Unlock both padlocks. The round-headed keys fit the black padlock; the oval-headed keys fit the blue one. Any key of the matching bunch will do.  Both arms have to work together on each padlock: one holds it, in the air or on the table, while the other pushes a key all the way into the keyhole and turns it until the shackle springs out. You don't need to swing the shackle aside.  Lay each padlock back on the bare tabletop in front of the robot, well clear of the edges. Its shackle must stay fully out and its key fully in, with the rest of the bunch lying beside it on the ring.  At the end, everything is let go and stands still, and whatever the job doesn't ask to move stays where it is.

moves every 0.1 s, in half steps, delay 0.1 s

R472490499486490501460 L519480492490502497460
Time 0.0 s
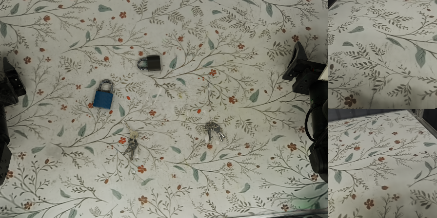C581 R586669309515536592598505482093 L410681301463544582593510536094

R445482497474482504460 L539462486479506494460
R432470500468476505460 L564458480477506492460
R428470501469476507463 L574468479477504492461
R435496488460478506473 L577504467471500495471
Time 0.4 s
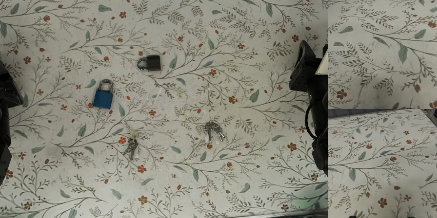C581 R580664310509543590599504489036 L418675299469550581595510530036

R436510480456478506491 L572522455465498495489
R436502480458478506500 L568512455470496497500
R436490484463478508500 L565494464476494496500
R434484484465478507500 L565488466480492496500
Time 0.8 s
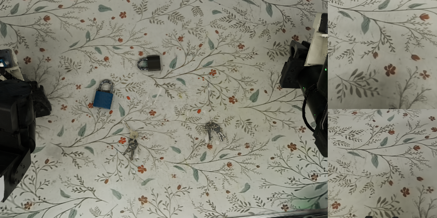C581 R571663310499559581600505498018 L433678294475564573597512523017

R434488482465478507500 L565490464478492496500
R436494480463478508500 L563492462478492496500
R436496480463478508500 L563494460478492498500
R436492480463478508500 L563500460476492498500
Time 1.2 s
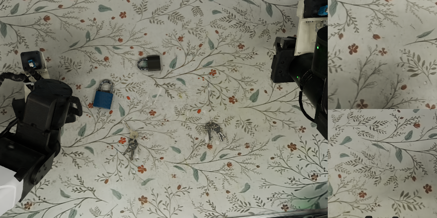C581 R562659310489569571599507508018 L447677289480572566598510519017

R434490480463478508500 L562506458474494500500
R434488478463478508500 L562508458472494501500
R435488476463478508500 L562506458472494501500
R435488474462478506500 L564504458474494500500
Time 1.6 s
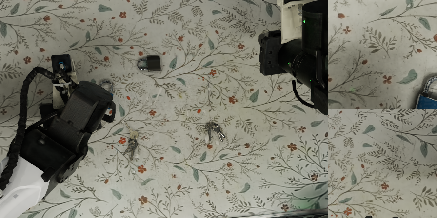C581 R553657310480579558598512517018 L461677285483579558598509516017

R437488472460478506500 L566506456472496499500
R435488470460476506500 L568508453472498499500
R437488468460476506500 L568508453470498499500
R437486466460476506500 L570508451470498499500
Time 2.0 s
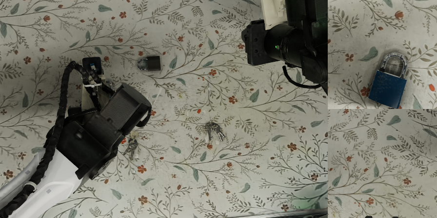C581 R543654310473586544595517524018 L474677280486586550599508513017

R439486466460476506500 L572508451470500499500
R438486464460474506500 L570508449470500499500
R458492462468480505500 L568508449468500499500
R476500462476486502500 L568508449468500501500
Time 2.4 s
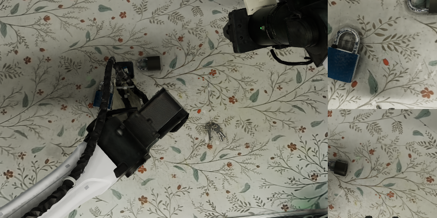C581 R534651310468590528592524530018 L488678275490591540599506510017

R490504463482490502500 L568508449468500501500
R491500473488492501500 L567508448468502501500
R490498481492492503500 L565508446466502501500
R489496485494494503500 L565506446468502503500
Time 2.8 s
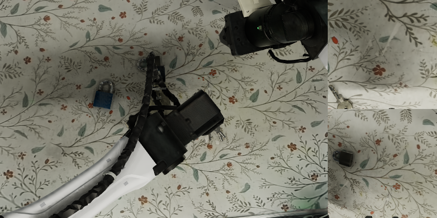C581 R533651307467592522592526531018 L503678271495595530600503506017

R491498487496494502500 L565506446466502503500
R491498491 L563508444466502503500
R495500494 L555508445468502505500
L530508453472500507500
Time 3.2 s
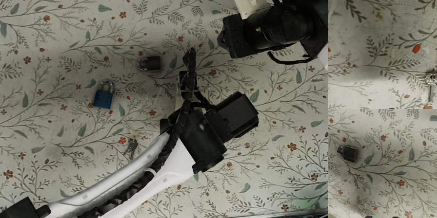C581 R532651306465592519591527532018 L517679266500598519600500503017

L522506456477500508500
L516504460477500508500
L519504466481500508500
L515506466481500508500
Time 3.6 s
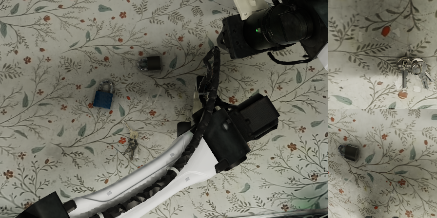C581 R532651305465592519590528533018 L525679263502599511600498501017

L505506467483500510500
L501506470485500509500
L499504472485500509500
L499504472487500509500
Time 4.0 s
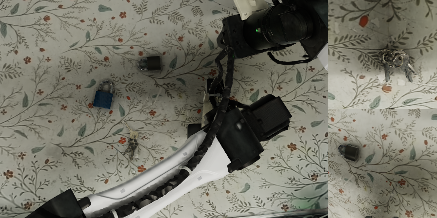C581 R532651305465592519590528533018 L529679261503600506600497501017

L502504474487500509500
L498506474487500509500
L494506476489498511500
L486506479489498511500
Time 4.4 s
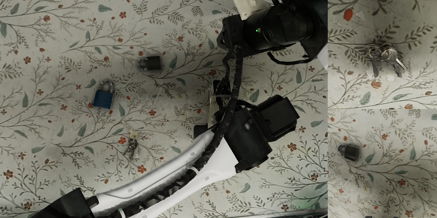C581 R532651305465592519590528533018 L532679260504600504600496500017

L484506481491498511500
L482504482491498511500
L484504483493498511500
L484504483493500509500
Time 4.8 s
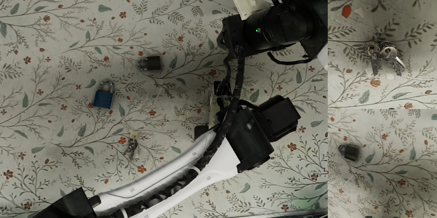C581 R532651305465592519590528533018 L532679259503600502600497501017

L487504485493500509500
L489504489495500507500
L493504493
L496502496
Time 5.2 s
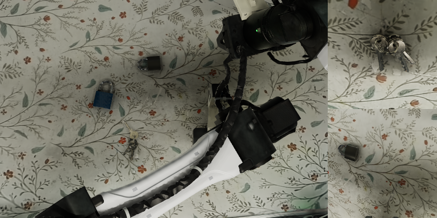C581 R532651305465592519590528533018 L530680258499600500600501501017

hold
hold
hold
L502504520500496500500
L503508536
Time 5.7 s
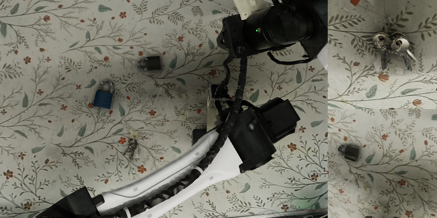C581 R532651305465592519590528533018 L530680257499600499600501501017

L504510546500492500500
L498510546500492500500
L492506539500494502500
L492508527500494500500
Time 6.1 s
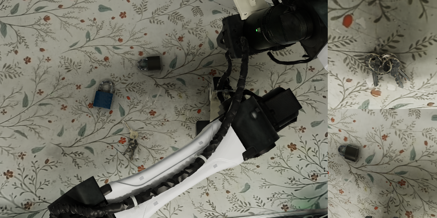C581 R532651305465592519590528533018 L532682263499600499600501504016

L496512516
L495518511500494500500
L495522513500492500500
L495528513500492500500
